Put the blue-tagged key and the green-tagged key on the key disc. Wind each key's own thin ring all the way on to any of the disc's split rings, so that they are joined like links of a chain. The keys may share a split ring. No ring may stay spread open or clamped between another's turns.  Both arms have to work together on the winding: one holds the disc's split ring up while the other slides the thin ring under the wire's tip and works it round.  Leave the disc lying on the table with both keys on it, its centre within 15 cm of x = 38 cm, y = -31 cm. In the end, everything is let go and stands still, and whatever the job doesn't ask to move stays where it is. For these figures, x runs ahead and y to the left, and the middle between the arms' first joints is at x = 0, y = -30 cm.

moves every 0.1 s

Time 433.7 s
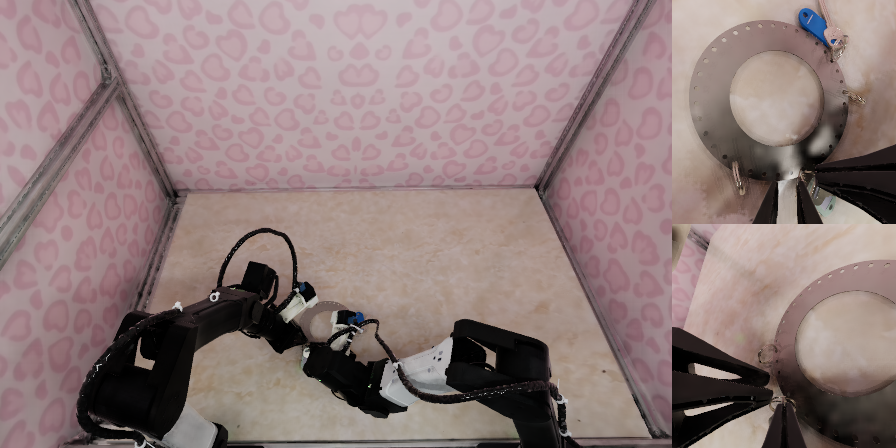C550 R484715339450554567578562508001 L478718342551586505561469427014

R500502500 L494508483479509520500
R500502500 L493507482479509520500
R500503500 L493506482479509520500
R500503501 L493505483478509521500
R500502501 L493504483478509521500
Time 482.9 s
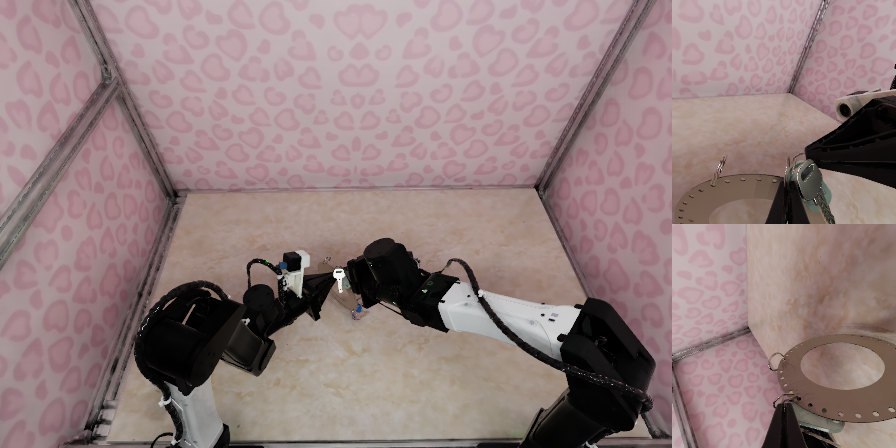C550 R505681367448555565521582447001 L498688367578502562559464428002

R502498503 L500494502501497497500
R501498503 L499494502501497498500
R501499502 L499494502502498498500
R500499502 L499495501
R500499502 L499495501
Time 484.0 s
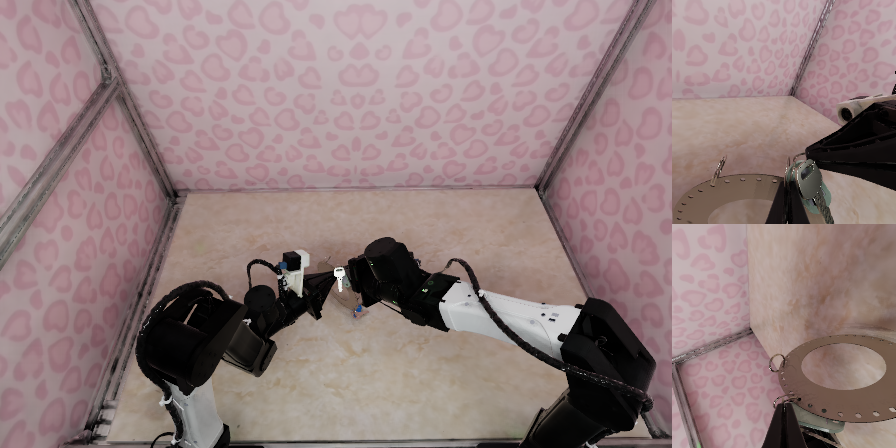C550 R505681368448555565518582446001 L499687367577501564560463429002

L500496500
L500496500
L500496500
L500496500
L500496500
L500496500
L500496500
L500496500
L500496500
R500500501496500497499 L500496500
R500499501493499494499 L500496500
R500500501490499491499 L500497500
R501505501488500490499
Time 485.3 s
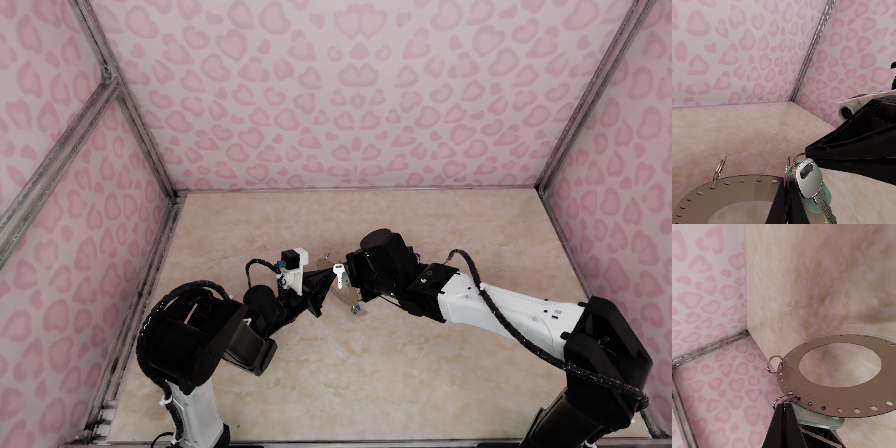C550 R505678369450560563522579443001 L498685368576497565560465428002

R501509500486500489499 L500505498
R502510499485499489499 L500506497497501501500
R503510499484499489499 L501506497497501502500
R504511499484499489499 L501506496498501502500
R504511499485500489499 L501506497497501502500
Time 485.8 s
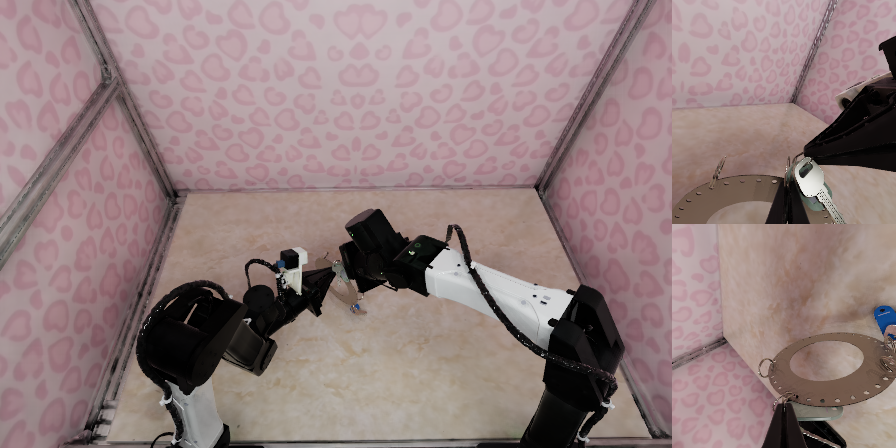C550 R504677369458574553531566432001 L498685368575497566560464429002

R504511499485500489499 L501506497497501502500
R504511499489500491499 L501507497497501502500
R505511498492500494499 L501507497497501502500
R505512498495500497499 L501506497498501502500
R504510499496500498499 L501505498
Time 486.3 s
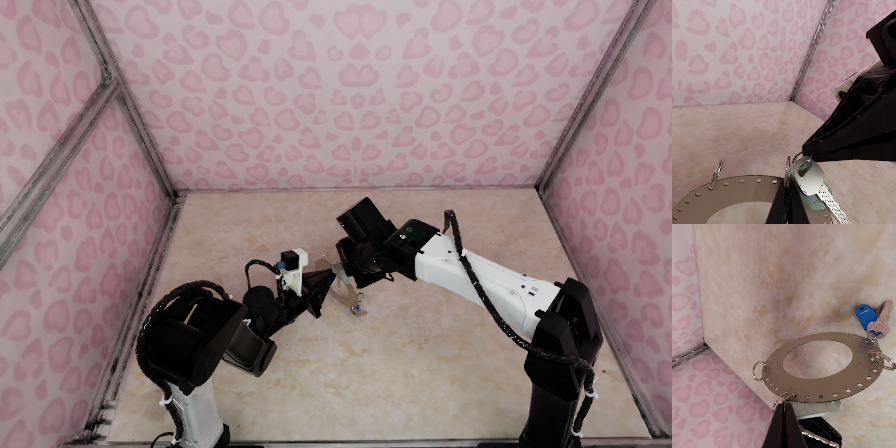C550 R504677369463581545536557426001 L498685367576498565560464428002

R504509501497501498499 L501505500
R504509501497501498499 L500504500
R503508501497501498499 L500504501
R501507501 L499502501
R501504500
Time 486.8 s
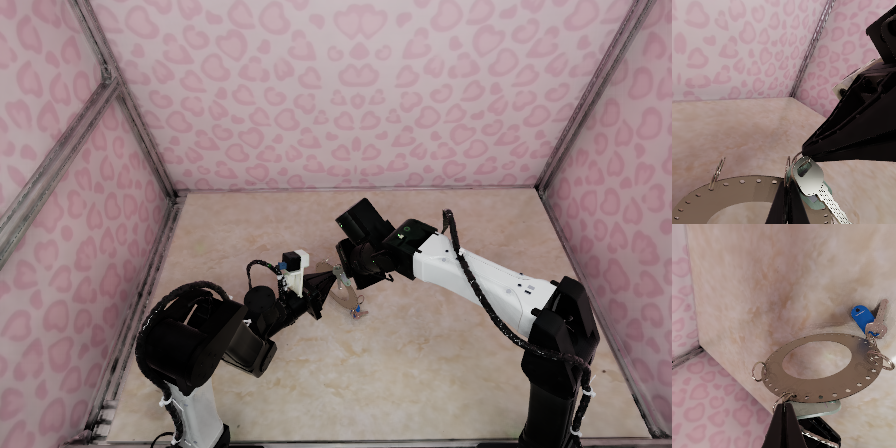C550 R504679369465583544536555425001 L498687367576501564560464429002

R501503500 L499498501
L499497501
L499497501
L499497501
L499497501
L500497501
L499497501
L499497501
L500497501
L500497501
L500497501
L499497501
L500497501
L500497501
L500497501
L500497501
R501500500504500503499 L500498500
R501498500508499506499 L500497500
R502497499511499509499 L500497500
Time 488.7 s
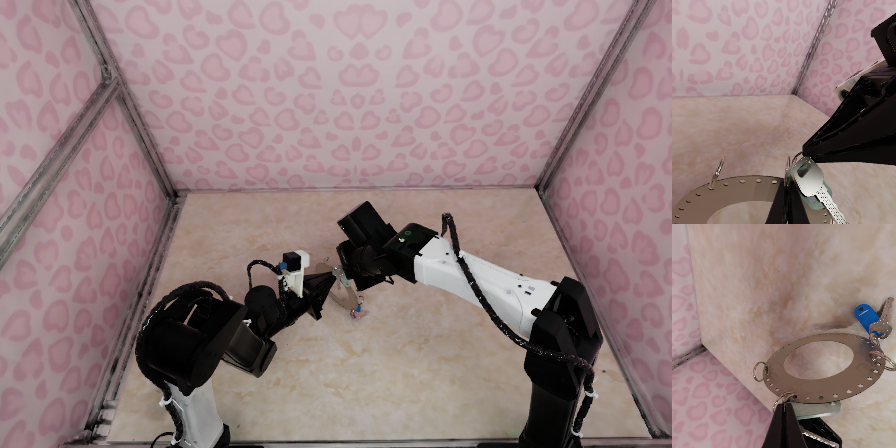C550 R504680369462580546534558426001 L498688367576502565561463430002

R504493499514500510499 L500494500
R504492500514500510499 L500493500503501498500
R505492502514500509499 L499493501503500498500
R505492504512500507499 L499493501503500498500
R505492504510500504499 L499493501503500498500
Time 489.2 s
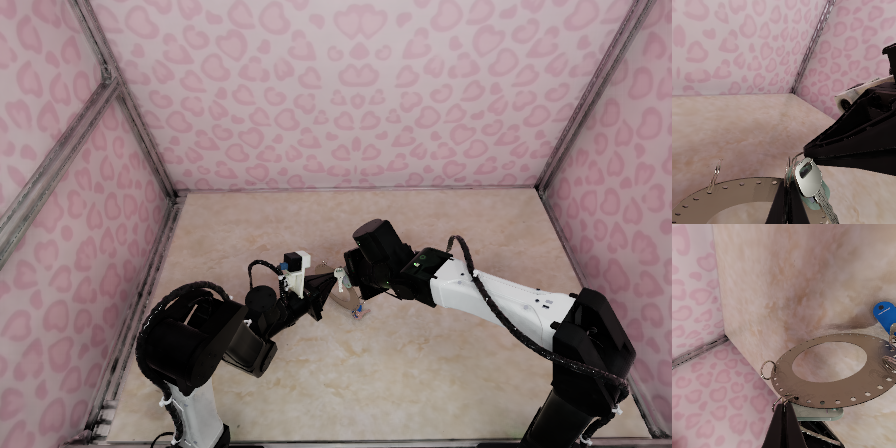C550 R505681368453570555527570434001 L499688367577503564560463430002

R504491503507500502499 L499493501503500498500
R504491503506500501499 L500493500503500498500
R505491502505500500499 L500493500503500498500
R505491502505500500499 L500493500503500498500
R505491502505500500499 L500493500503500499500
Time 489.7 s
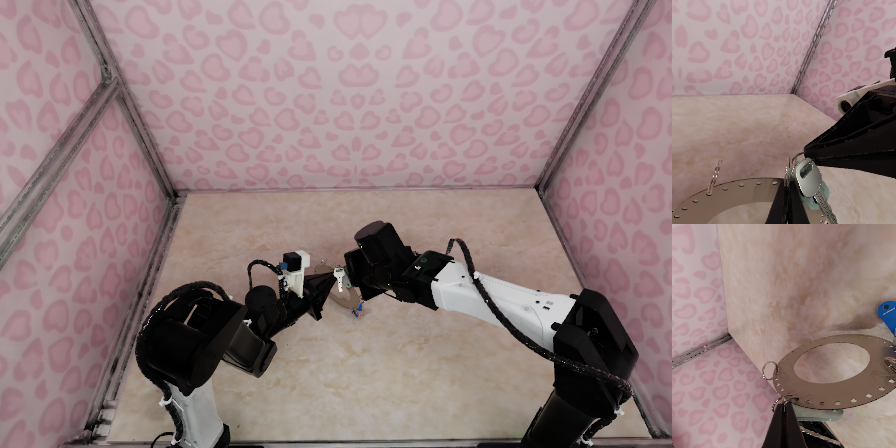C550 R505681368452568556526572435001 L498688367576502565561462430002

R505491502505500500499 L500492500503501499500
R504492502504500500499 L500494500503500499500
R503494503 L500495500
R503496503 L500497500
R502497503
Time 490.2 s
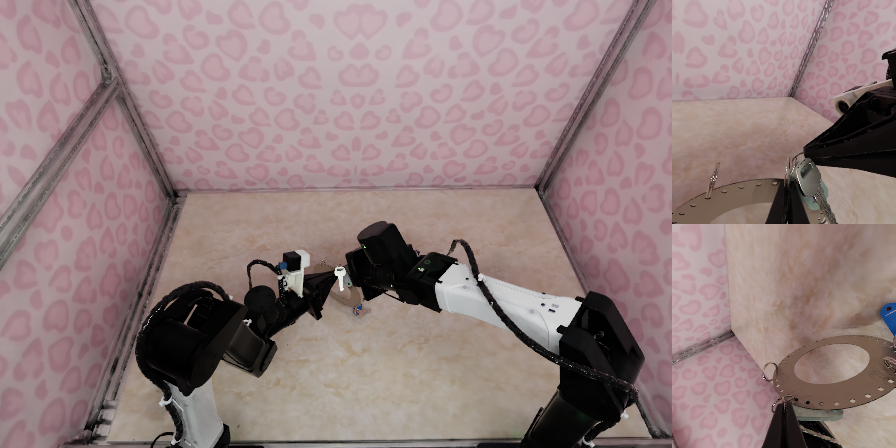C550 R506680368451566557527573438001 L499687367577500564560463429002

R502498503
R502498503
R502498503
R502498503
R502498502
R502498502
R502499502
R502499502
R502499502
R502500502
R502500502
R504494503499502500499 L503495501
R506489503497503500499 L505490502501500499500
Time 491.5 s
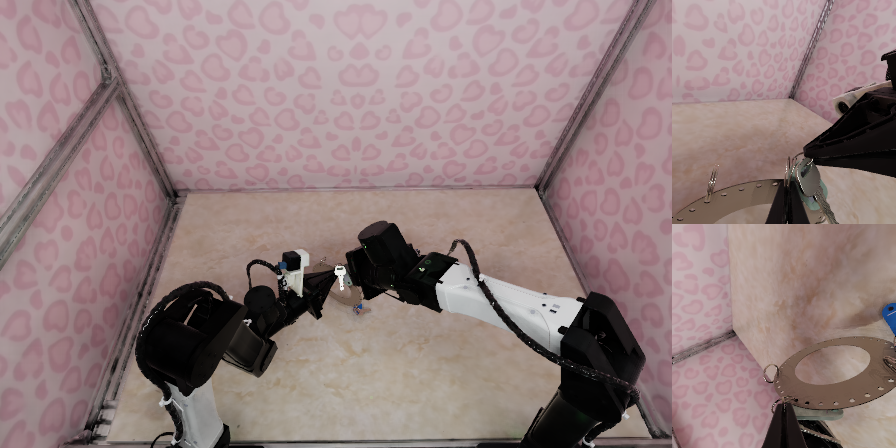C550 R506679368451566558527574438001 L499686367576499564560464428002

R507484504496503500499 L507485504501499498500
R508482504494504499499 L509484504
R511485504493504499499 L511487505500499498500
R513488503492504499499 L513490505499499498500
R516492504491504499499 L516493505498500498500
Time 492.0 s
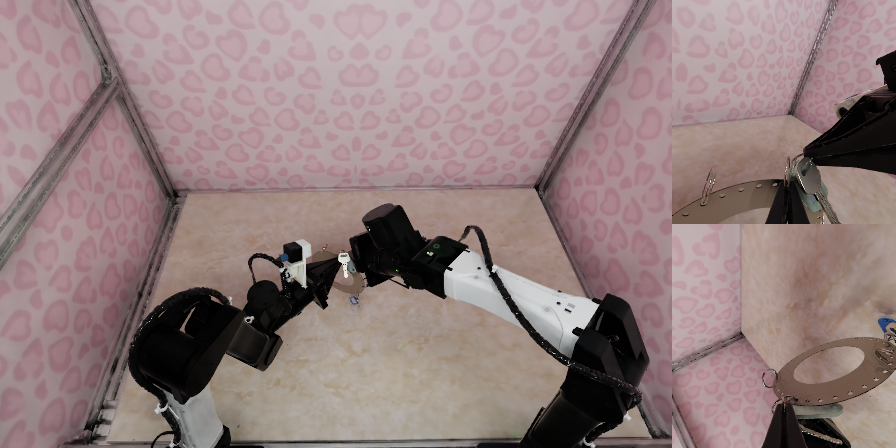C550 R508670371453566558525573437001 L501677370574491567560466428002

R515492504491504500499 L516493505498499497500
R515490504491504501499 L515491506499499497500
R515490505491505501499 L515491506500499497500
R514489505491505501499 L515490507500499497500
R514489505491505501499 L515490507501499496500
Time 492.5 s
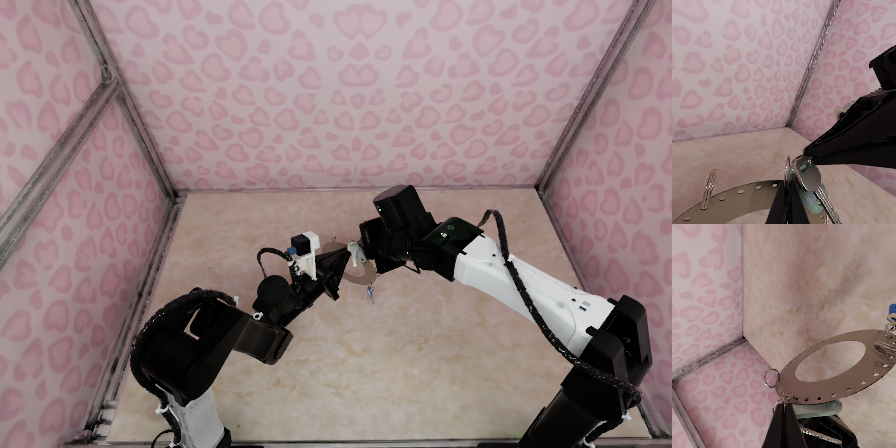C550 R513663373454569556523570433001 L507670372572484568560466428002

R514491506490505501499 L515491508500499496500
R513493507490505501499 L515493508500498496500
R512493508490505502499 L514493509500498496500
R510494508490505502499 L513494510500497496500
R510493509490505502499 L512493510501497496500
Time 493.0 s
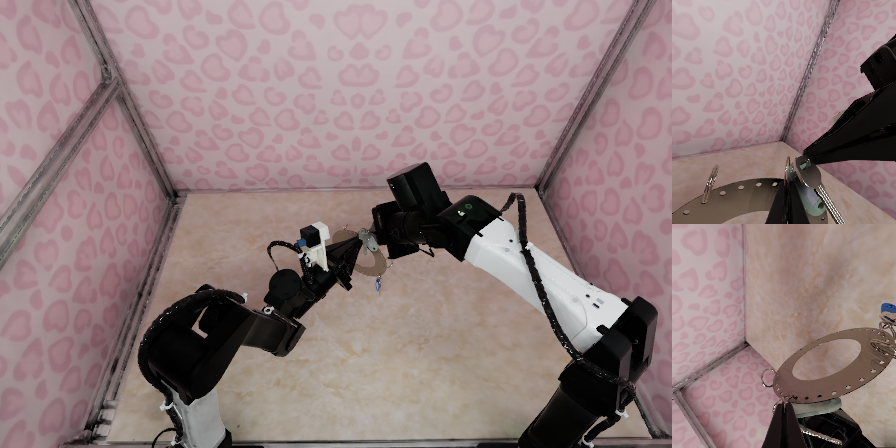C550 R519656375457572554521566428001 L513663374570477567558465427002

R509492508491505503499 L512492510501496496500
R509492508491505503499 L512492510502496496500
R509492508491505503499 L512491510502496496500
R508492509491505503499 L511491510502496496500
R507491509491505504499 L511491510502496496500
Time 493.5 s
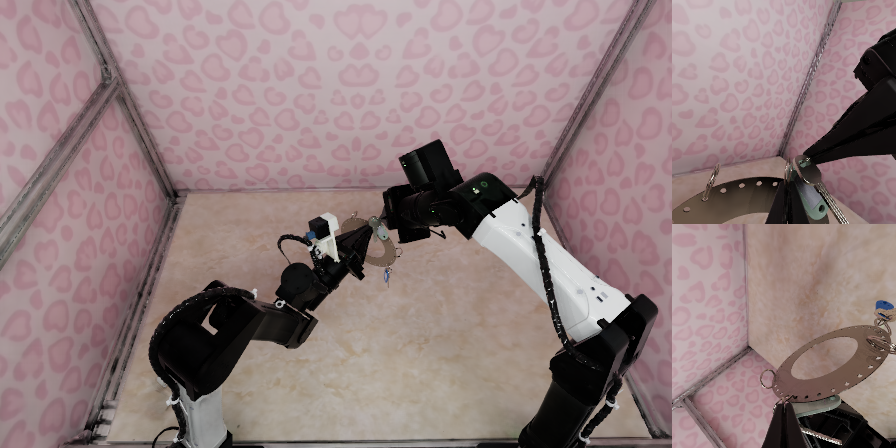C550 R524650378459575552518563424001 L517657377567470568558464427002

R507491508491505504499 L512491510502496496500
R508491508491505504499 L512491510503496496500
R504497506492505504499 L508497508501496498500
R499503504493504503499 L505502505500497499500
R496507502493503503499 L502507504
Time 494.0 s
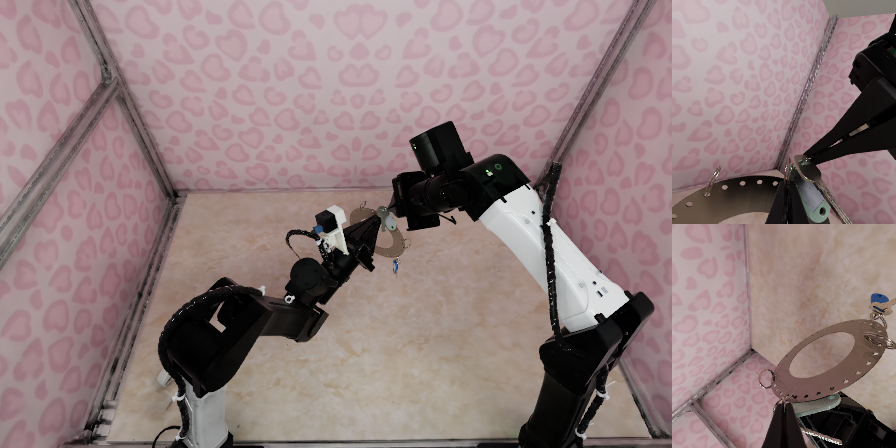C550 R527645379460576551515560422001 L521652379564464568557464427002

R495507503494503503499 L500507505
R495507503494502503499 L500507505
R495507503495502503499 L500507505
R495506503496502503499 L501506504
R495503501497501503499 L501503502
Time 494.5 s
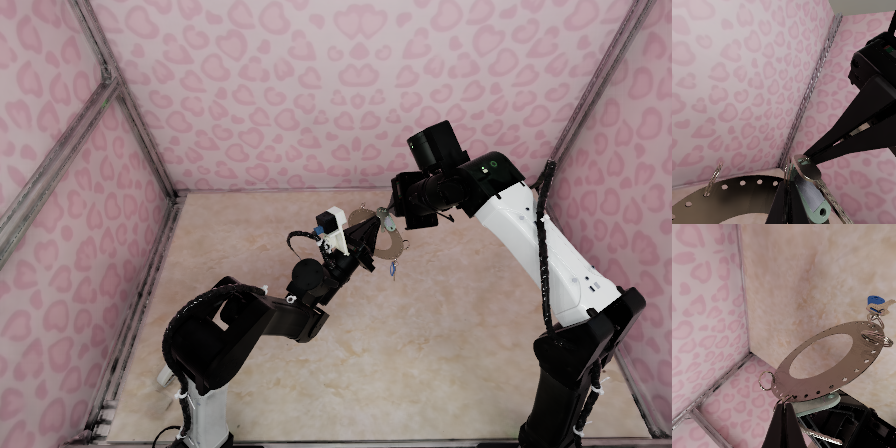C550 R527647380461578549513557419001 L521654380563466569559463428002

R496500499498500503499
R496499499
R496499498
R496499498
R496499498
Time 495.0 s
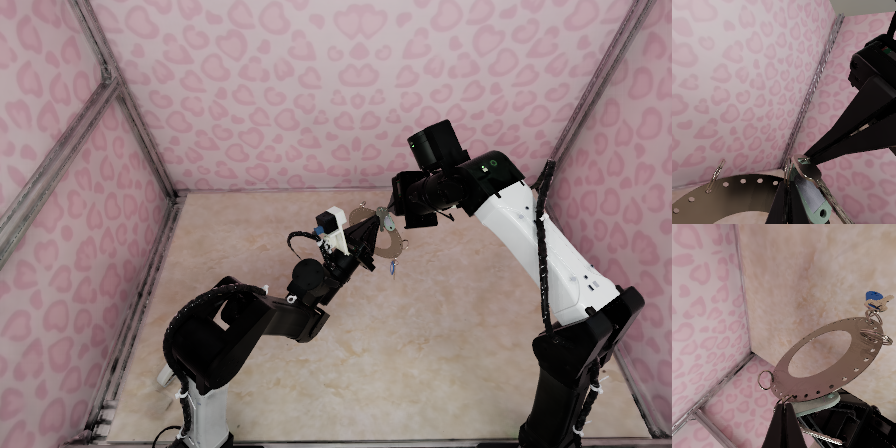C550 R527647380460578548511556418001 L521654380562465570560463429002

R496500498
R496500498
R497500498
R497500498
R497500498
R497500498
R497501499
R498501499
R498501499
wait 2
R499501500500501501499 L501501500500500500490
R500502500
R500503500500502502499
R501504500500503503499 L501501500501500499499
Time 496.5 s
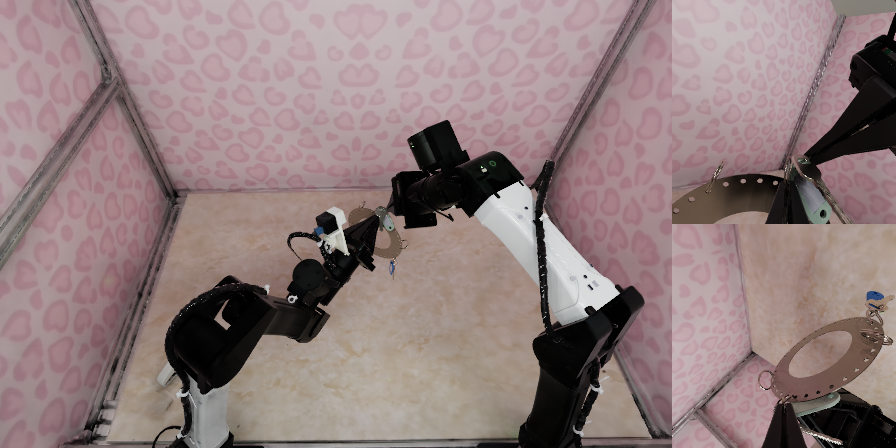C550 R527648381459578548510556418001 L521655380562465571560463429002

R501502500500503503499
R501499499500503504499 L500495498502500498499
R501497499500503504499 L500493497503500498499
R501497498500504505499 L500492497504500497499
R500498498500504505499 L500492497504500497499
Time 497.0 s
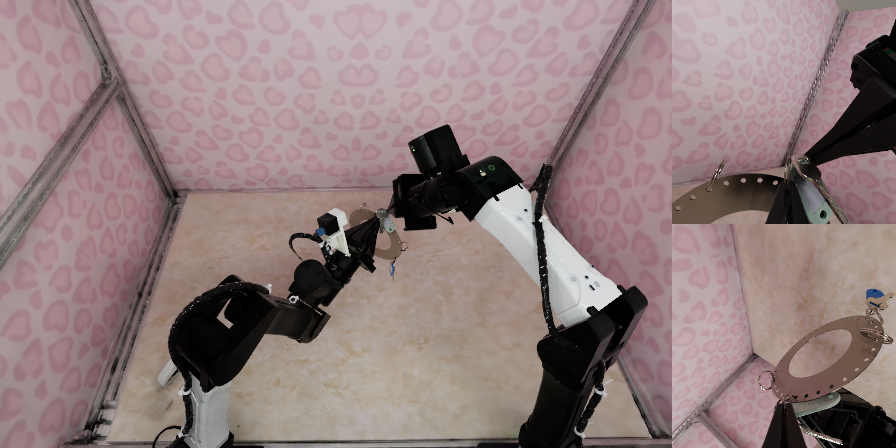C550 R528650381459577549508556418001 L521657381562467571561463430002

R500498498500504505499 L499491497504500496499
R499496499500504505499 L498490497504499496499
R498494498500503505499 L497488497504499496499
R498494498500502504499 L497488496505500496499
R498494498500502504499 L497488496505500496499
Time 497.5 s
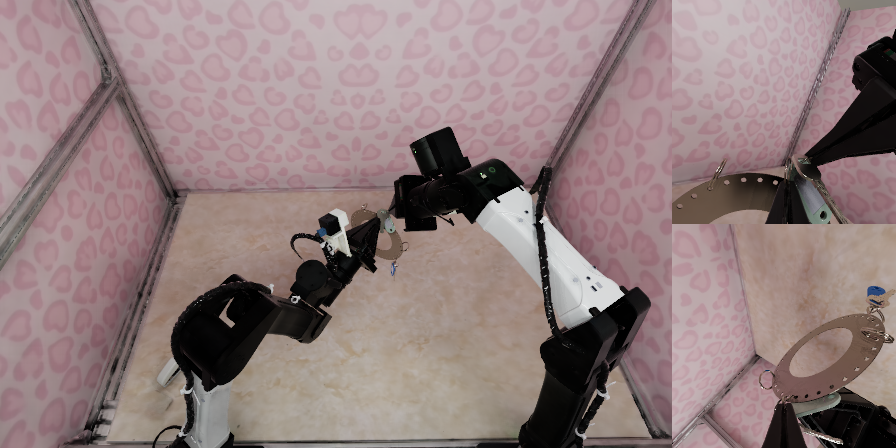C550 R528650382459577550505556417001 L521657381562467572561463430002

R498495497500502504499 L497489496505500496499
R498495497500502503499 L497489496505500496499
R498495497 L497489495505500496499
R498495498 L496489496505500496499
R497496498 L496489496504500496499
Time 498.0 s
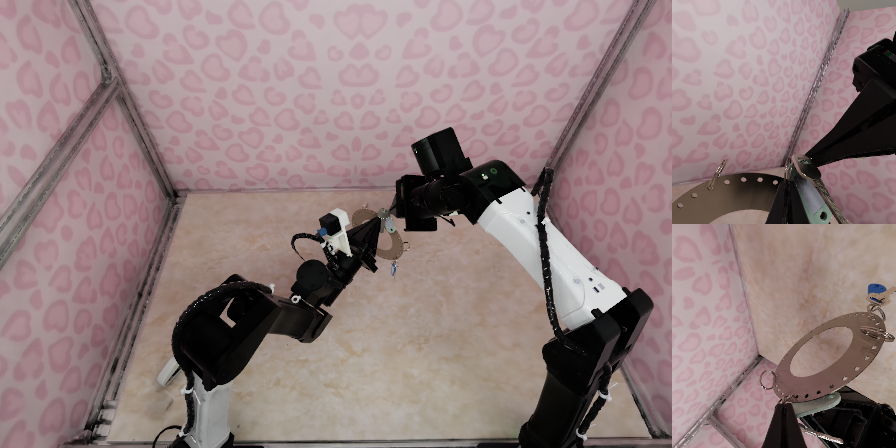C550 R529650381459576550502556417001 L522657381562466571561463430002

R498496498 L496489496504500497499
R498496498 L496490496504500497499
R498496498 L496490496504500497499
R498496498 L496490496504500497499
R498497499 L496490496504500497499
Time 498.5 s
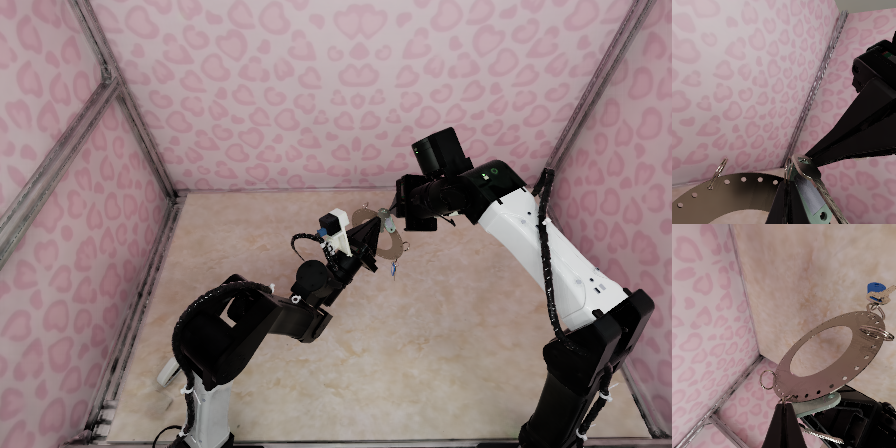C550 R529650381459576550501556417001 L522656381561466571561463430002

R498498499 L496491496504500497499
R498498499 L496491496503500497499
R498498499 L496491496504500497499
R498498499 L496491497503500497499
R498499500 L497492497503500497499
R498499500 L497492497503500497499
L497492497503500498499
L497493497503500498499
L497493497503500498499
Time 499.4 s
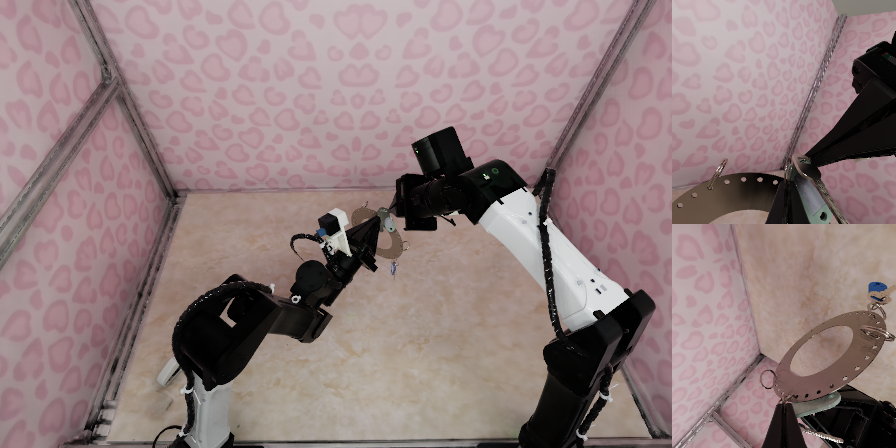C550 R528649381459576551501556417001 L521656381561465571561463429002

L498494497503500498499
L498494497503500498499
L498494497502500498499
R501502500 L498494497
R502502500 L498495497
R503503501 L498495497
R504503501 L498494497
R504504501 L498495497
R504506501 L498495497
R505507501 L498495497
R505508501 L499494498
R506507501 L499493498502501498499
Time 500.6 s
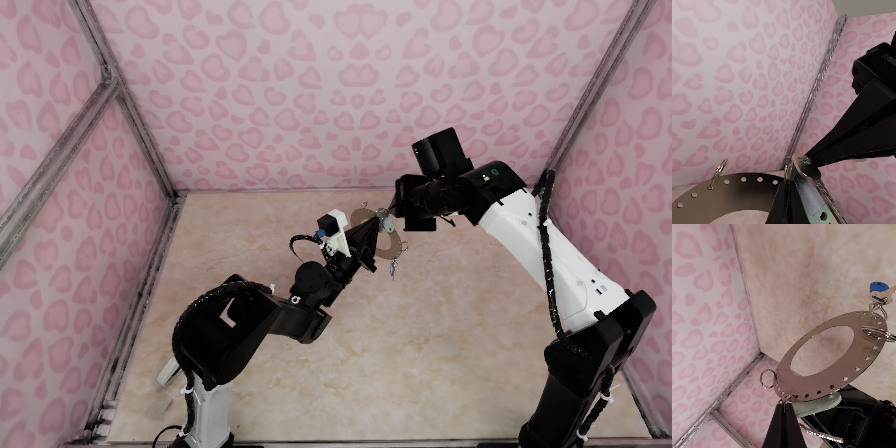C550 R528649381458575551501556417001 L521656381561464571561463430002

R506506501 L499493498503501498499
R506506501 L499493498503501498499
R506506501 L499493498503501498499
R506506501 L499493498503501498499
R506506501 L499493498502501498499
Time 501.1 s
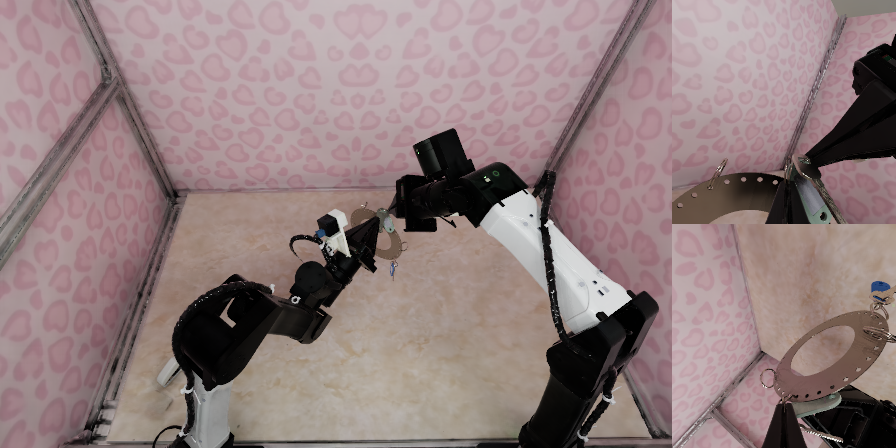C550 R528649381457574551501557418001 L521656381561464571561463430002

R505506501 L499493498502501498499
R505506501 L499493498503500498499
R505505501 L499493498503500498499
R505505500 L499492498503500498499
R504504500 L498492498503500498499
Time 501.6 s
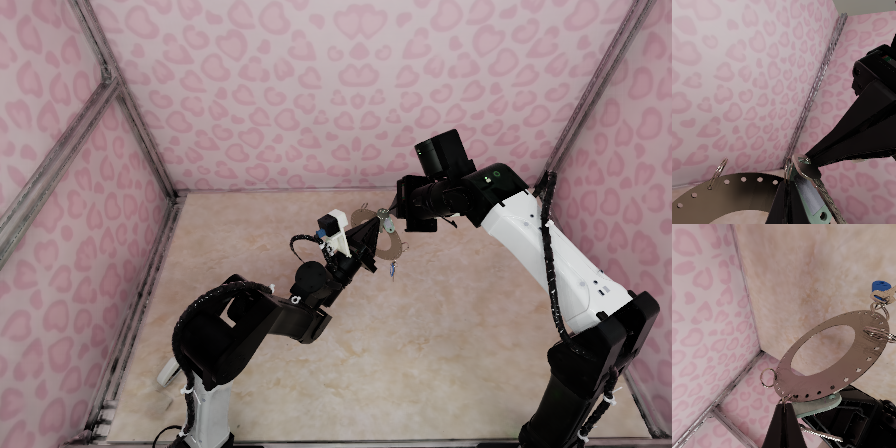C550 R528650381456574550501557418001 L521656381561465571561463430002

R504504500 L498492498503500498499
R504504500 L498492498503500498499
R504504500 L498492498503500498499
R503504500 L498492498503500498499
R503503500 L498492498503500498499
R503503500 L498492498503500498499
R503503500 L498492498503500498499
R503503500 L498491498503500498499
R502503500 L498491498503500498499
R502502500 L497491498503500497499
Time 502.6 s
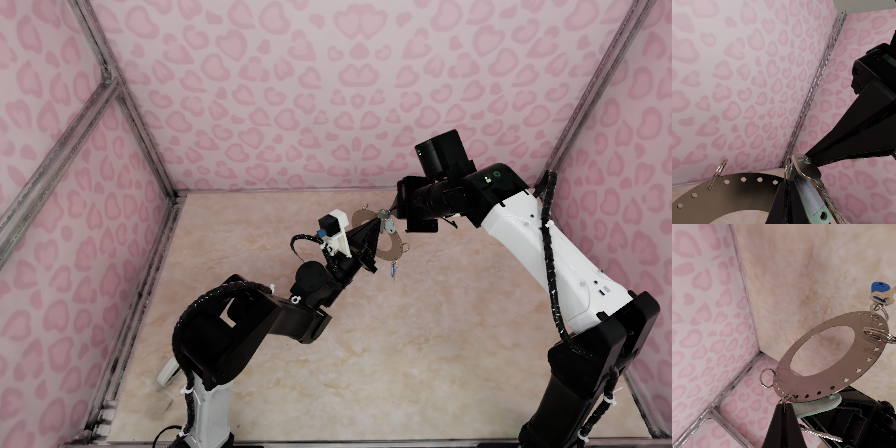C550 R529650381457575550502556417001 L522657380562465571560463429002

R502502500 L497491498503499497499
R501502501 L497491498503499497499
R501502501 L497490498503499497499
L497490498503499497499
R499504499505497500499 L496497498501500500499
R496506498510495500499 L495503498499502502499
R494508498514492500499 L494508497497503504499
R490505497516490501499 L494511495496504506499
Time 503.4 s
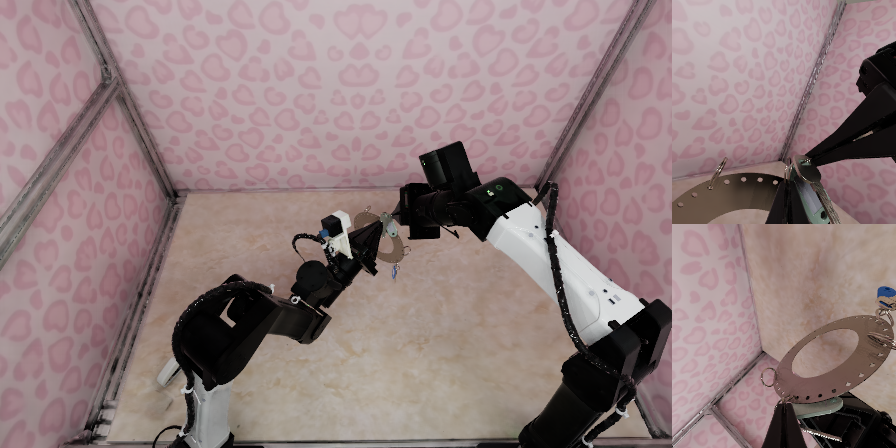C550 R530653380456571555504563422001 L523659380565469569559464428002

R487513498515489499499 L491518496495503507499
R486517498515489498499 L490523496493503508499
R486521498514490497499 L491528496492503509499
R487523498514490497499 L492530496492503509499
R488523498514490497499 L492531496492503509499
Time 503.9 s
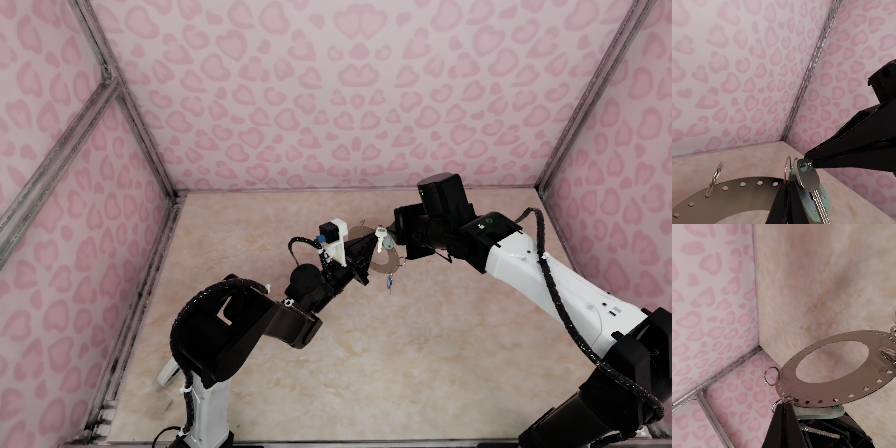C550 R528662379453564561513573433001 L520668379571479568559464428002

R488523498513491497499 L493532496491503510499
R489525498513491496499 L494534496491504510499
R490527498512491496499 L495537496490504510499
R491529497512491495499 L496540495490505511499
R492531496511491495499 L496543494489505511499
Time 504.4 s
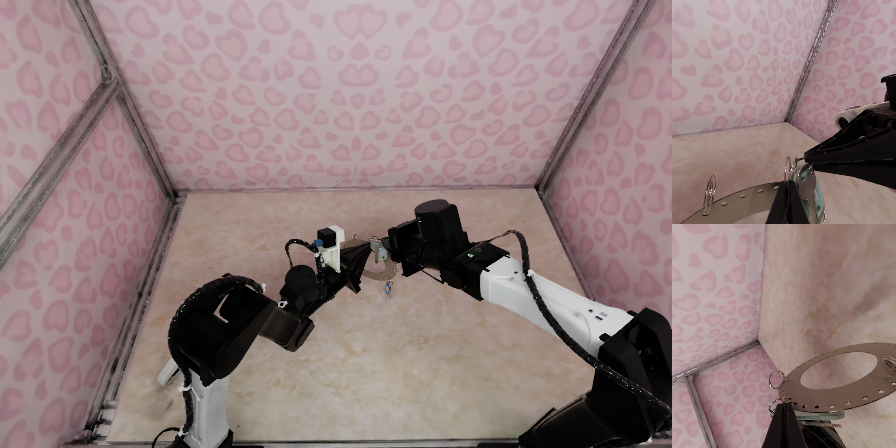C550 R525672379449555566521582447001 L517677378574490566560465428002

R492533496510492494499 L497546494489505512499
R492534495510492494499 L497547493488505512499
R488528492509492493499 L492541489488505512499
R482523487507492492499 L487537484487505512499
R478518484506493492499 L483533480486505512499
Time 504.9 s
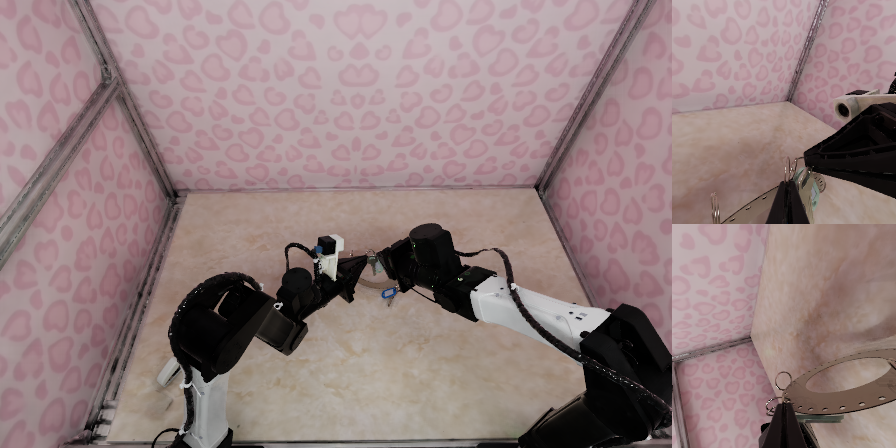C550 R523681376448552568530585458001 L515686376578501563559466427002

R477512483506493493499 L481527478486505512499
R477509483506493494499 L481524478486504512499
R477510482505493494499 L481526477486505512499
R477515480504493493499 L480531474485505513499
R476519478503493492499 L479535472484506513499
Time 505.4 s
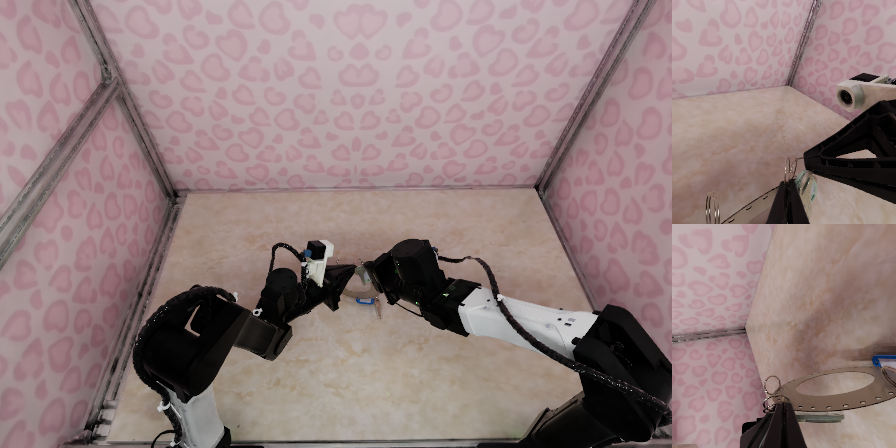C550 R515683370448551569539586467001 L508687370579511560560468426002

R475521477503493491499 L478537470483505513499
R475521476503493491499 L478537469483505513499
R477522477503492491499 L479538470483505512499
R479524479502493492499 L482539472484506512499
R483526481500493493499 L485542473483506511499
